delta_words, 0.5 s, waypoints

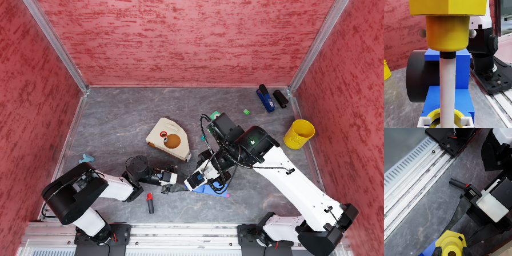R 10 634 206, -64 73 -23, -57 -24 78, 13. L -14 765 235, 98 4 -19, -20 21 -96, 36. Camera 924, -1 85 52, 100 1 0

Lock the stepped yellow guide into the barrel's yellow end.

R right 2 down 13 away 3 tipaway 1 cw 1 tipleft 2 close 13 L right 0 tipaway 0 close 36
